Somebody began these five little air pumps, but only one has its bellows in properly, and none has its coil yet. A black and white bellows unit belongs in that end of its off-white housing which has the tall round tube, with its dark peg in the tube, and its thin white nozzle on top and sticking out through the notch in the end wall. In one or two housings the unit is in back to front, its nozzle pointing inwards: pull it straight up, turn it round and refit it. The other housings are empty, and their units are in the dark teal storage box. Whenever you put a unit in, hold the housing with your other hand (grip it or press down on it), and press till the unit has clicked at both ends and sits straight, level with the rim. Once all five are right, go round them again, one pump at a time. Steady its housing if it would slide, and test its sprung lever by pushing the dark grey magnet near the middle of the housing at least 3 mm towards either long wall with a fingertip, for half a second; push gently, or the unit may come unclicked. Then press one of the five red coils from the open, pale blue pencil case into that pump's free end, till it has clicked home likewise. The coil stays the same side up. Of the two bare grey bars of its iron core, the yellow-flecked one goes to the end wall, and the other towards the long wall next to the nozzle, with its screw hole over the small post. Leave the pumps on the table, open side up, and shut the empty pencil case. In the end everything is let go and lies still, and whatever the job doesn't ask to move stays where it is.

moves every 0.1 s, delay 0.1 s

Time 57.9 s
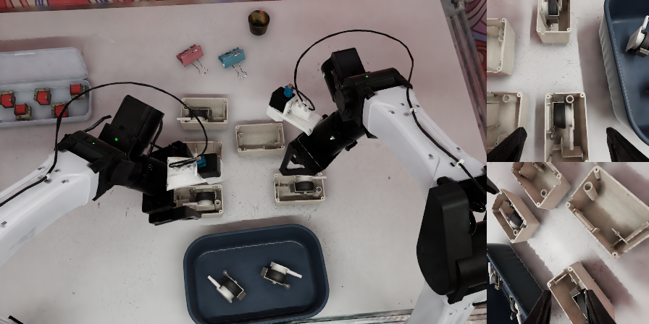C568 R529697329449585487550542576033 L489697316561579501503499400078

R471486501535435520500
R471486501532440520500
R475486499522455518500
R479486497514467516500
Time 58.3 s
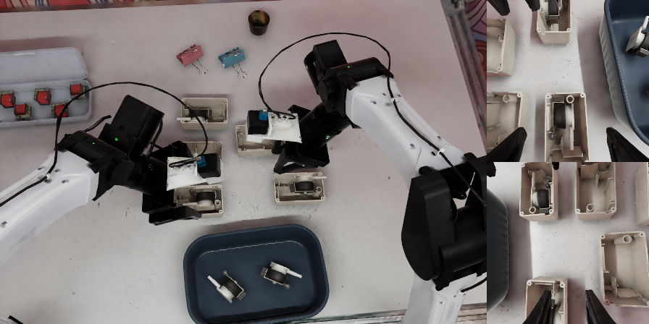C568 R524697332449585484489512599033 L489697316561579501503499400078

R483486495506481514500
R485486494501489512500
R485486494498495511500
R485486494497498510500
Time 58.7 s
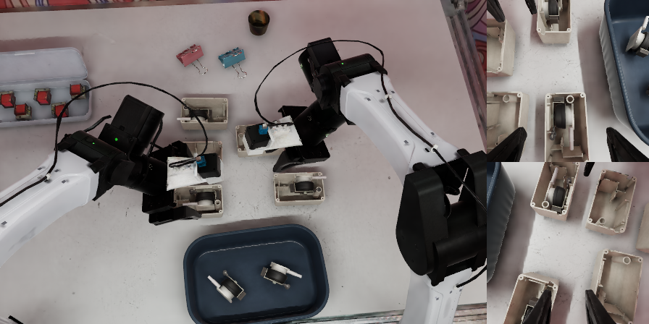C568 R523697332449584482468500595033 L489697316561579501503499400078

R485486495496499510500
R486486495496499510500
R487487495496500509500
R489490496496500508500
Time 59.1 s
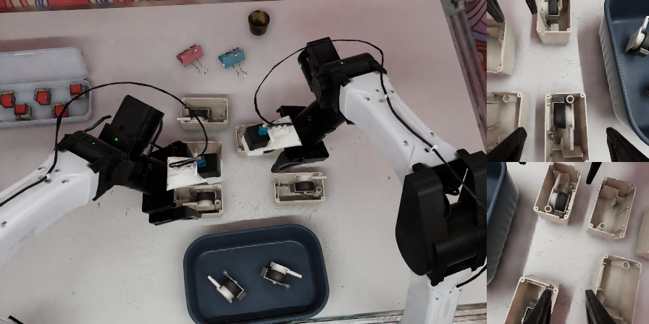C568 R521696332447583481466500594033 L489697316561579501503499400078

R492494496496500506500
R494496498498500504500
R497498499
hold
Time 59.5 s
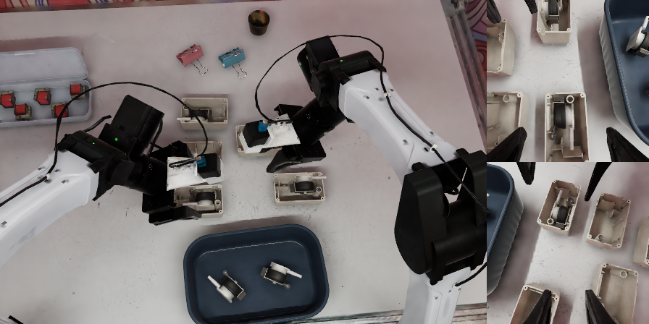C568 R519694331443579479466501594033 L489697316561579501503499400078

hold
hold
hold
L501502501501499500500
L502504503502499500500
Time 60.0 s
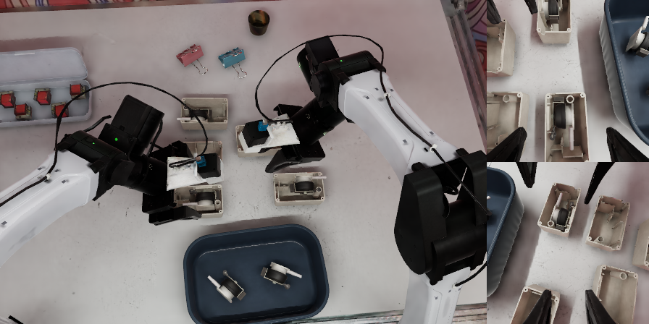C568 R519694330442579478466501594033 L489697316561579501503499400078

L502511503502498499500
L501518502501497500500
L500526499500497500500
L501528499500497501500
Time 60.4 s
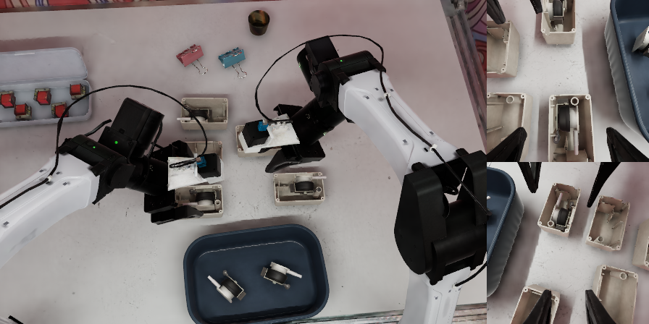C568 R519694330442579478466501594033 L490698317562578504505501400078

L501529498
L500529497498499502500
L499524497497499502500
L499521496497499502500
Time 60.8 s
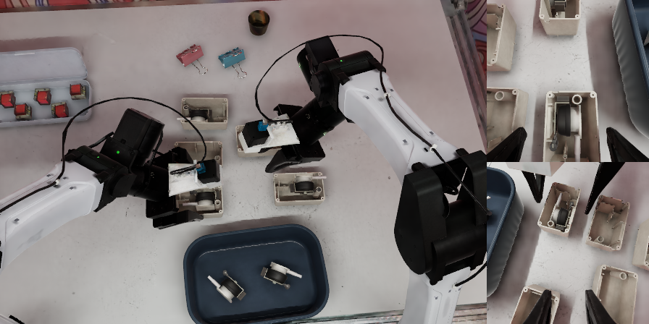C568 R519694330442579478466501594033 L489704317562578506507502400078

L499516495497500502500
L499514495497500502500
L499512495497500502500
L499512494497500502500
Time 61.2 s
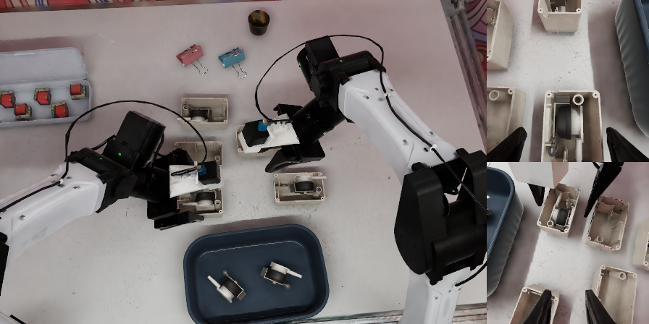C568 R519694331442579479466500594033 L489706317562578506507502400078

L499512494497500502500
L499512494497500502500
L498510495497500502500
L499506496
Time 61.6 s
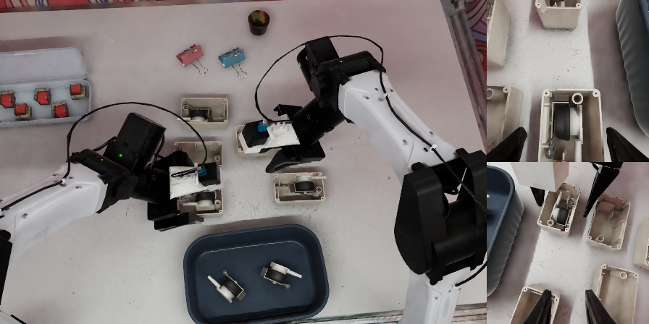C568 R519694330442579479466501594033 L489707317561579506508501400078

L500502498
L500501498
hold
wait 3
L500500500500500500471
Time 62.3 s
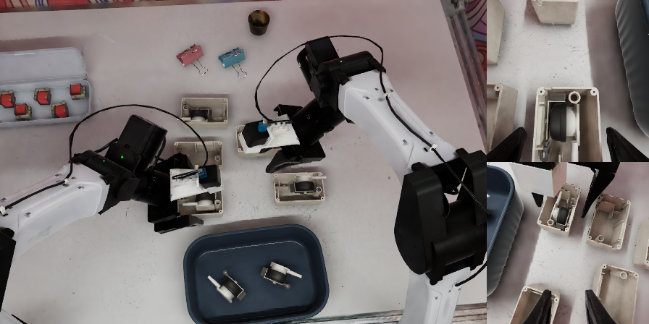C568 R519694330443579479466501594033 L489709316561579504508500400078

L500500500500500500471
L500500500500500500484
L500500500500500500493
L500500500500500500493
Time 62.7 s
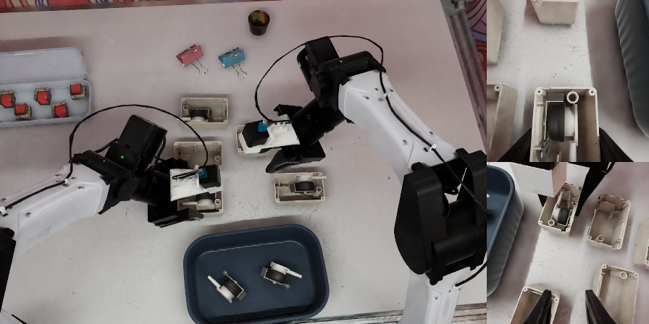C568 R519694330443579479466501594033 L489709316561579504508500400056

L500500500500500500494
L500497500500500500504
L500493500500500500490
L500488500
L500483500500500500504
L497477500500498501500
L495471501500497500500
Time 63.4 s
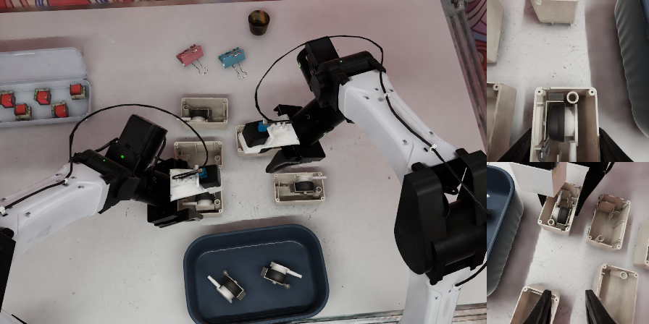C568 R519694330443579479466501594033 L489709316560580504508499400056

L485470505503490499490
L478471510506484496490
L470484509507480495504
L465499506506479496500
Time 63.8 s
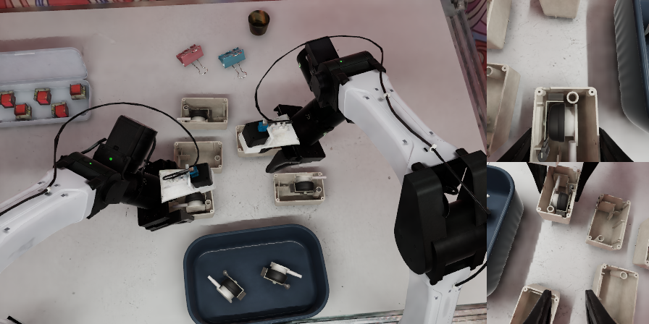C568 R519694330443579479466501594033 L485705314558582506514497401056

L476505505504484496500
L488503508505490496490
L496498510505494497490
L497499507503496498504
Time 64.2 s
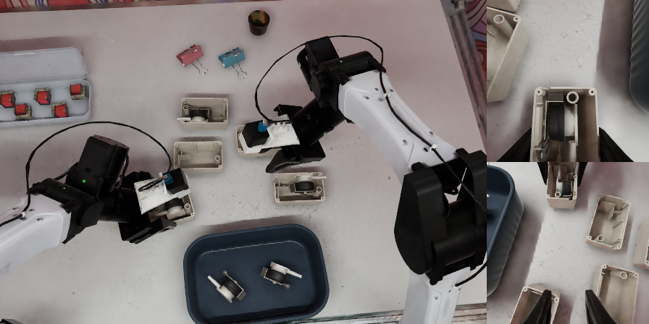C568 R519694330443579479466501594033 L475709312557581516530497405056

L496499505502497500500
L496499505
L496499504502498500490
L496499504
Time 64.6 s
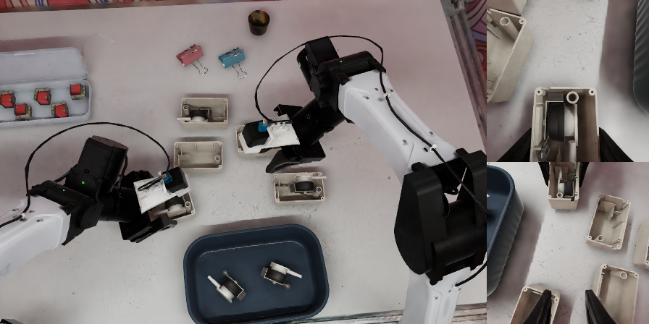C568 R519694330443579479466501594033 L475709313558580518532498405056

L496499504502498500504
L496499503
L496499503
L496499502501498501490
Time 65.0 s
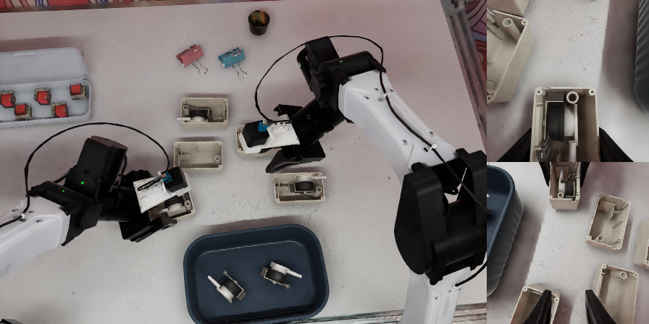C568 R519694330443579479466501594033 L475709313558579519532499405056

L497499502
L498499501500499501504
hold
hold
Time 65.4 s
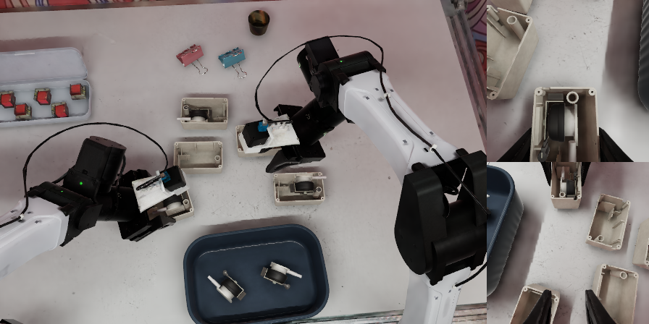C568 R519694330443579479466500594033 L475709314557580520534500406056

L500499500500500500490
hold
L502497500501501498523
L503494501501502497523
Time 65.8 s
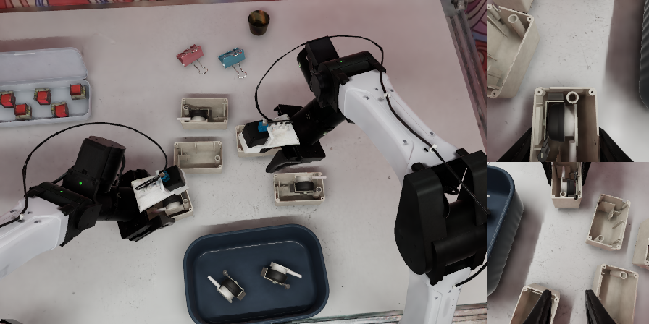C568 R519694330443579479466500594033 L474709314557580520534500406058

L504488502505503489516
L506483502508504482500
L504479500513506473500
L503476501517508466500
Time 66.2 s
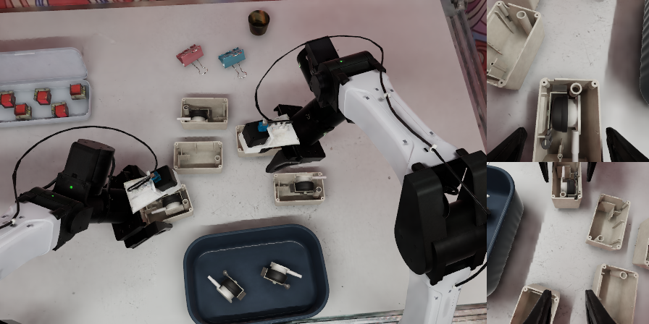C568 R519694330443579479466500594033 L472709314559577522536499407077

L501477501518508465500
L502477501519508466500
L504478502519509470500
L503482501517508474500
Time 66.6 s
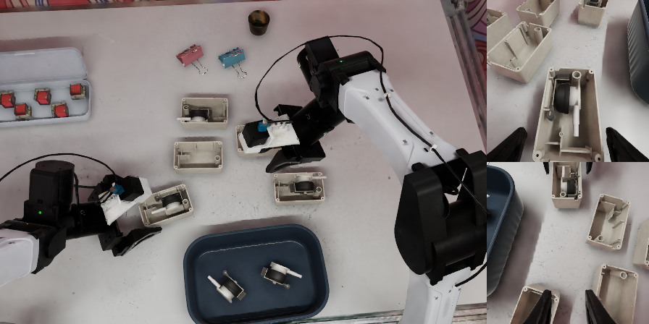C568 R519694330443579479466500594033 L467708312576557531538498408077

L503483501516508477500
L502484500514507479500
L502486499512506482500
L502488497510506484500
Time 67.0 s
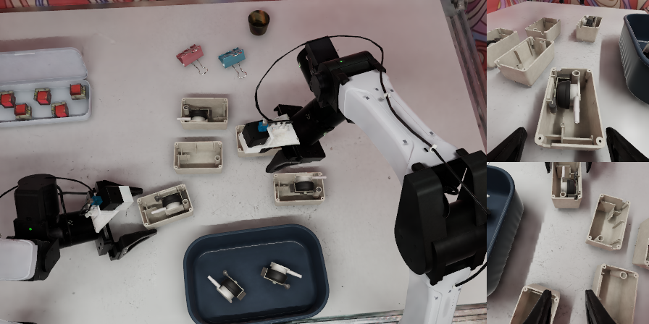C568 R519694330443579479466500594033 L465709312586536535538499407077

L503490497507505488500
L503493496504505491500
L504491497504504493500
L504493496503504495500
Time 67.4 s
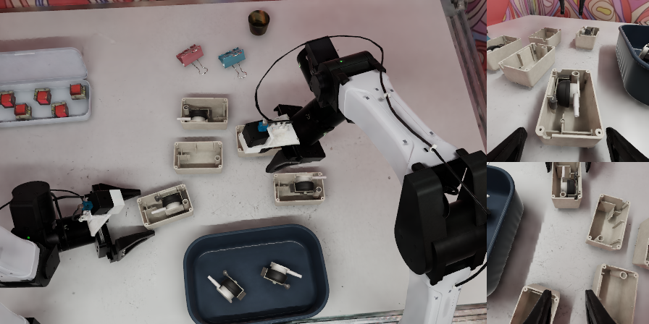C568 R519694330443579479466500594033 L464709311589528536537498407077

L504494496503504496500
L504494496503504496500
L504495496502504497500
L504496496501504497500
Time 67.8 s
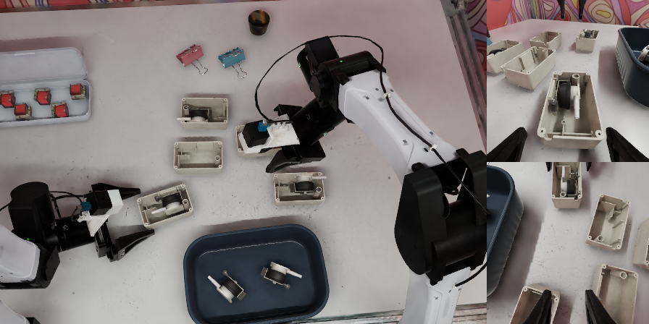C568 R519694330443579479466500594033 L464709311589526536538499407077

L503496496501504497500
L502497498501503498500
L502499499
hold
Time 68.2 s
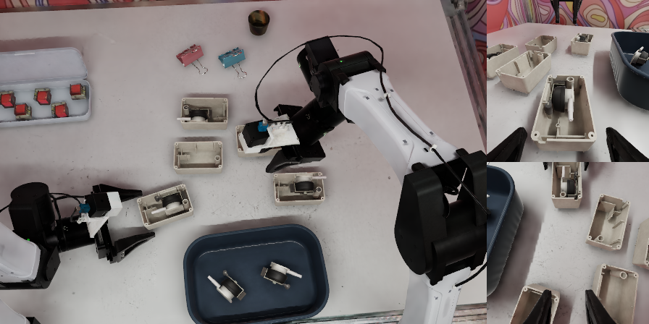C568 R519694330443579479466500594033 L465708310591524533534499406077

hold
hold
hold
R491502501501501500500 L500500501500500500471
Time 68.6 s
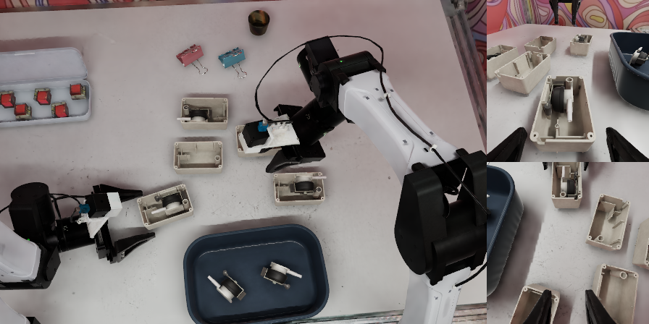C568 R519694330443579479466500594033 L465708310592523533534499406077

R482504501501502501500 L500500501500500500471
R461507496502503501500 L500500501500500500484
R445509491502503501500 L500500501500500500494
R430511486502504501500 L500500501500500500493
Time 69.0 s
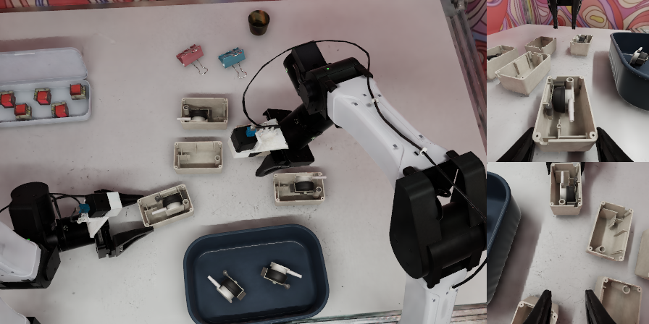C568 R512696328443579479465500594033 L465708310592523533534499406056

R423512485501505501500 L500501501500500500493
R427514486501505500500
R432516488500506500500 L500502500500500500504
R450519494499506499500 L499502500500499501490
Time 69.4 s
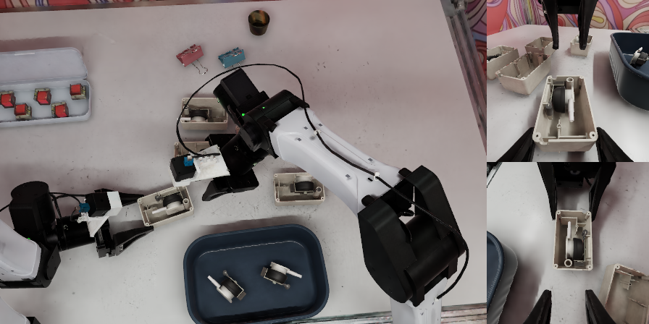C568 R489698317442579477462499592033 L465708311592523533534499406056

R463519500498505498500
R479513507499505499500 L499502500499499501504
R488507513501505500500
R494506512501504500500 L500502499499499501490
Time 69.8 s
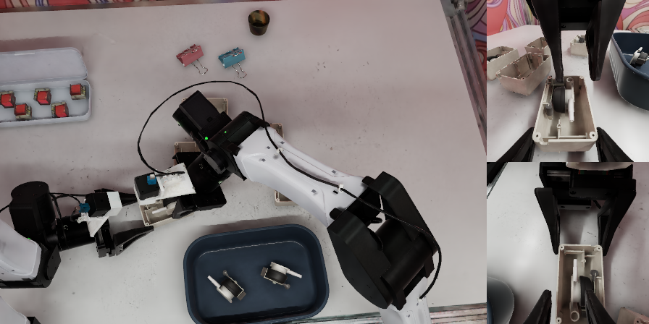C568 R478701311444579476462502593033 L465708311592523533534500406056

R496507511501503500500
R496507511 L499502500499499501504
R496507510 L499502500
R497506509 L499502500
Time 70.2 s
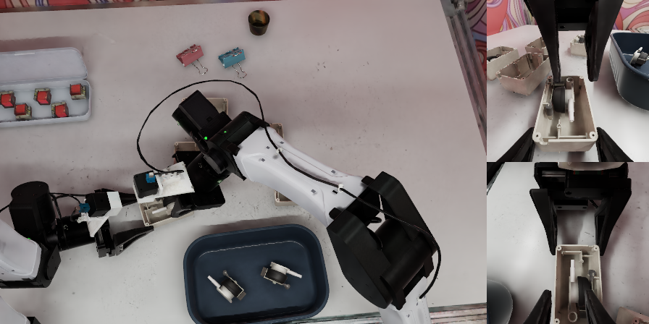C568 R477701312443579477464502593033 L465708311592523533534500406056

R498505507 L499502499499499501490
R500502504
R500500503 L499502499499499500504
hold
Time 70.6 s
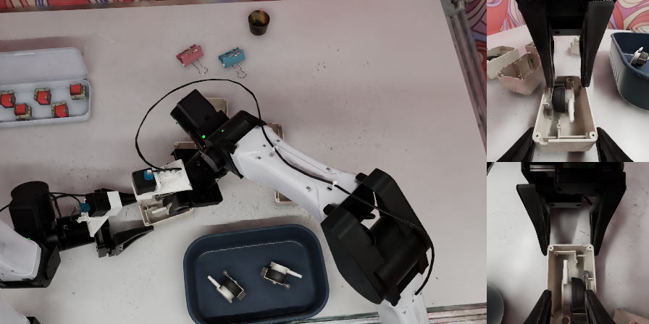C568 R477703314443579478465501594033 L465708311592523533534500406056

L500502499499500500490
hold
L500501499499500500504
hold
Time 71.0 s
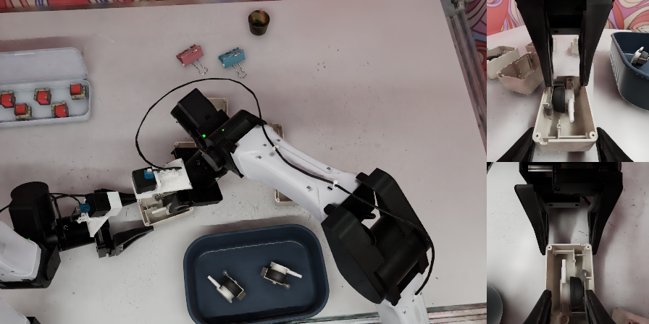C568 R477703314443579478466501594033 L465708311592523533534500406056

R501501500 L500501499499500500490
R501502500
R501504501500499500500 L500501499499500500504
R502505501500498500500
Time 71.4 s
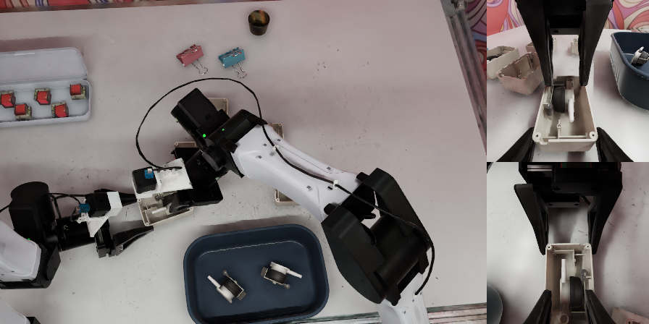C568 R477703314443579478466501594033 L465708311591523533534500406056

R502505501
R501504501 L500501499499500500490
hold
L500501499499500500504
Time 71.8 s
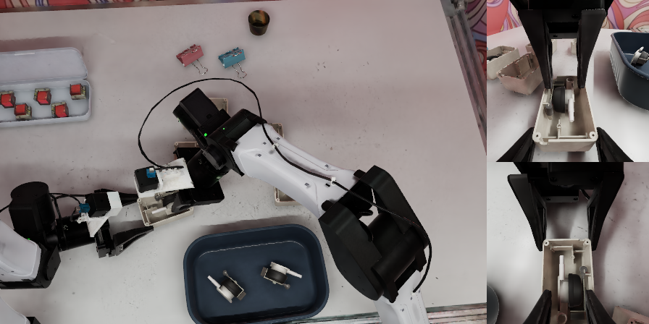C568 R477705315444579478466502594033 L465708311591523533534500406056

hold
L500501499499500500490
hold
R499500499 L500501499500500500504
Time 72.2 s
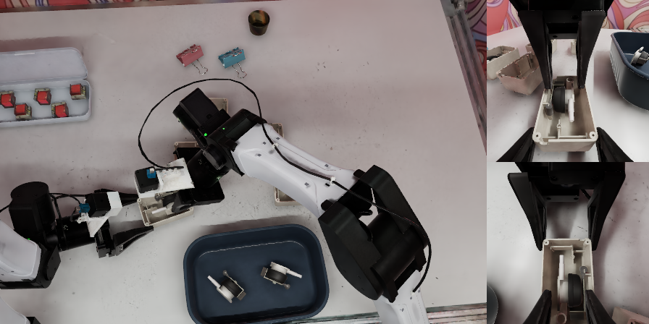C568 R477705315444580478465502594033 L465708311591523533534500406056

R499501500
R498505500 L500501500500500500490
R498508500
R499510500 L500501500500500500504
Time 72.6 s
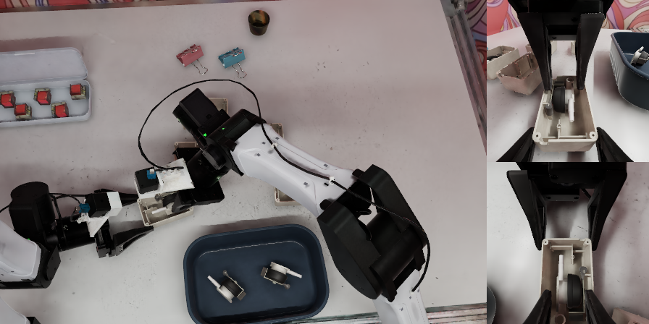C568 R477705315444580478464501593033 L465708311591523533534500406056

R500511499
R500511498 L500501500499500500490
R501512498
R501511498 L500501500500500500504
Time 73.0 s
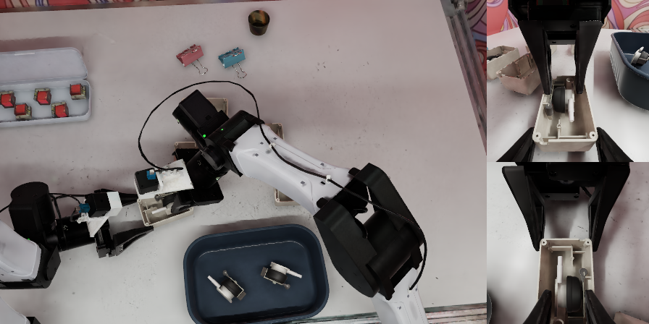C568 R477707315443579477464501593032 L465708311591523533534500406056

R502510499
R502510499
R502510499 L500501500500500500490
R502510499
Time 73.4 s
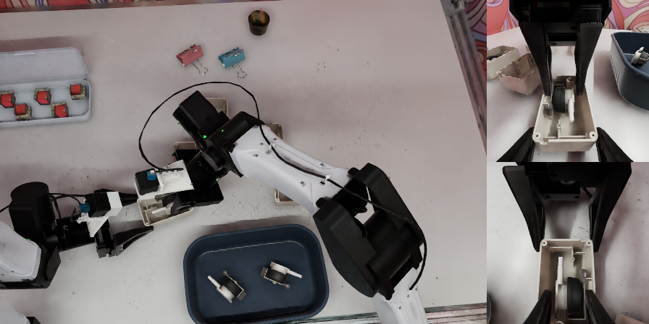C568 R477707315443579477464501593032 L465708311591523533534500406056

R502508500 L500501499500500500504
R502506501
R502506501
R502506501 L500501499500501500490
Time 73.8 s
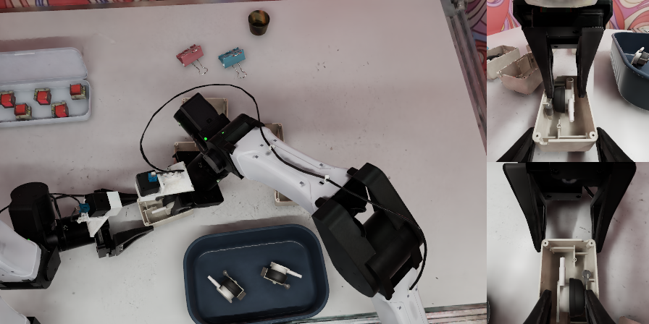C568 R477708315442578476464501593032 L465708311591523534535500406056

R502504501
R502503501 L501501499500501500504
R502499501500500497500
R502496501
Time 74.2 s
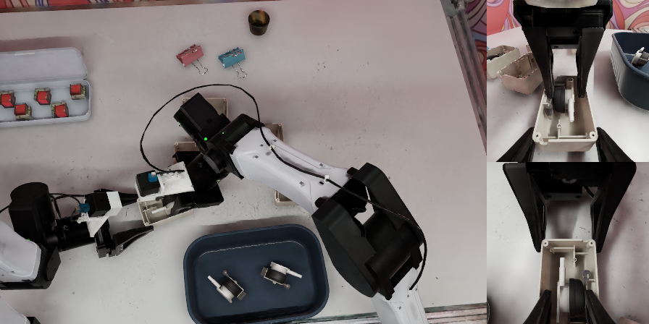C568 R477708315442578476464501593032 L465708311591523534535500406056

R502492502 L500501500500501500490
R502489502
R501488502 L500500500500501500504
R501487503
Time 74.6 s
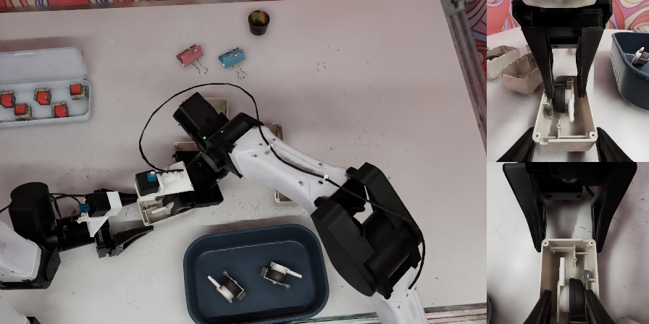C568 R477708315443578476464502593032 L465708311591523534535500406056

R501487503
R500487502 L501500500500501500490
R500488502
R499488502 L500500500500500500504
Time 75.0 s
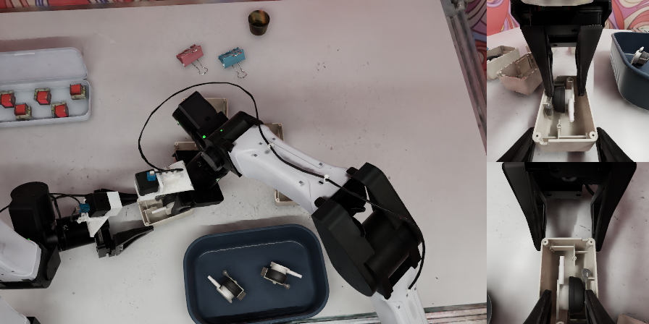C568 R477708315444579476464502593032 L465708311591523533534500406056

R499488502
R499488502
R499489501 L500500500500500500490
R500491500 L500500500
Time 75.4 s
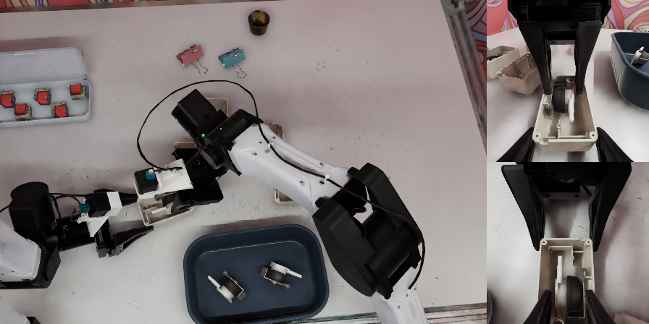C568 R477707316444580477464502593032 L465708311591523533534500406056

R500493500 L500501500500500500504
R500494499 L500501499
R500495499 L500501499500500500490
R500495499
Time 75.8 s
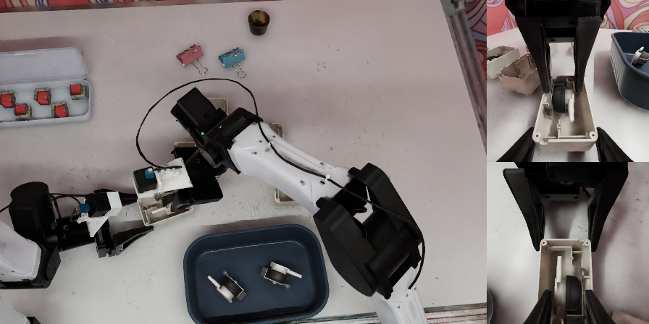C568 R477706316444580477464502593032 L465708311591523533534500406056

R500495499 L500501499499500500504
R500495500
R499495500
R499496500 L500501500499500500490
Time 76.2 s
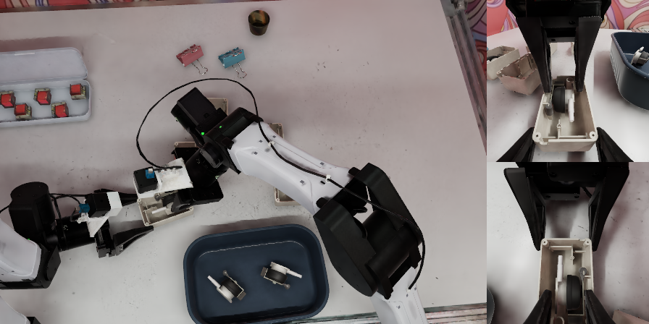C568 R477706316445580477464502593032 L465708311591523533534500406056

R499496499
R499497499 L500500500500500500504
hold
hold
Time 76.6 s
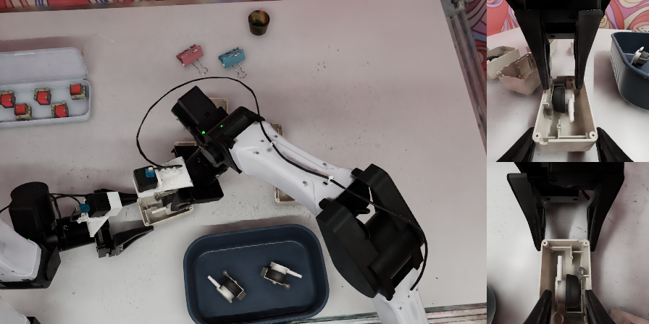C568 R477705316444580477464501593032 L465708311591523533534500406056

L500501500500500500490
L500501499
L500501499499500500504
hold
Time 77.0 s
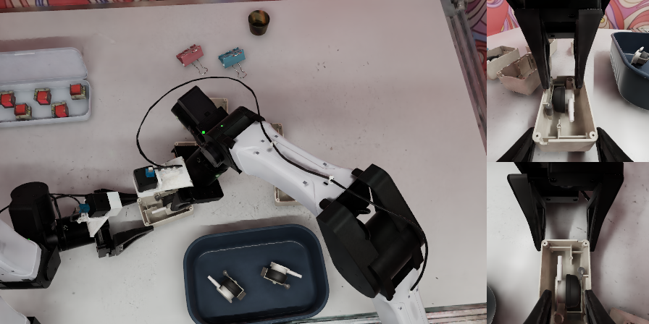C568 R477704316444580477464501593032 L465708311591523533534500406056

L500501499499500500490
hold
L500501500500500500504
R501501498
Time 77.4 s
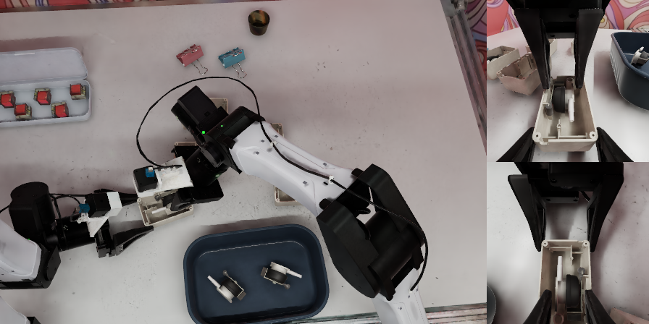C568 R477704316444579477464501593032 L465708311591523533534500406056

R501501498
R501501498 L500501499499500500490
R501501498
R501501498 L500501499499500500504
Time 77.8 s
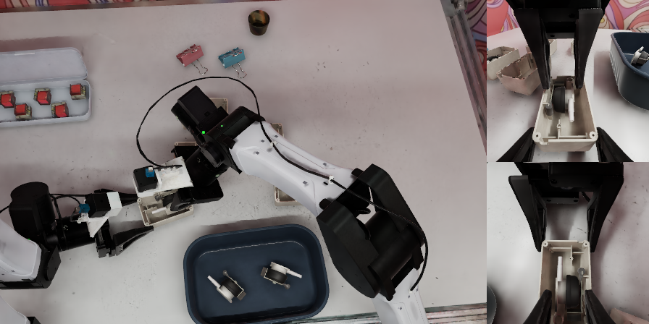C568 R477704316444579477464501593032 L465708311592523533534500406056

R501501498
L500501500499500500490
hold
L500500500500500500504
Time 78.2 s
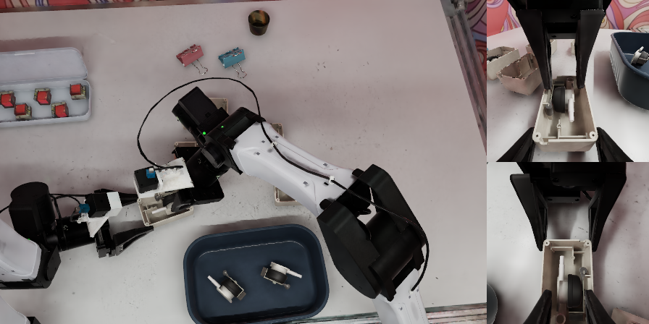C568 R477705315444579477464501593032 L465708311592523533534500406056

hold
R500501501 L500500500500500500490
R500502501501500501500
R499506501 L500500500500500500504
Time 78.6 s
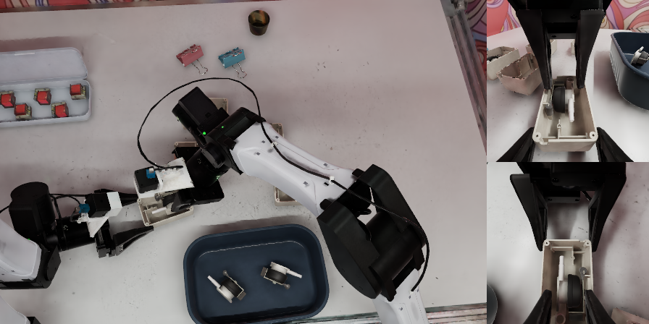C568 R477705315444579477464501593032 L465708311592523533534500406056

R499509500
R498510501 L500500500500500500490
R499512501
R499511501 L500500500500500500504
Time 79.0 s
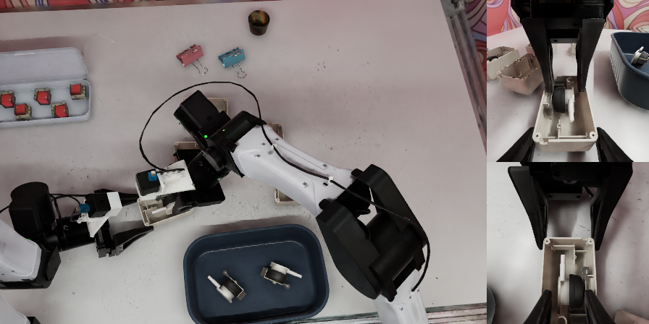C568 R477706315443579477464501593032 L465708311592523533534500406056

R500512500499500499500
R500510500 L500500500500500500490
R500509500
R500510500 L500500500500500500504
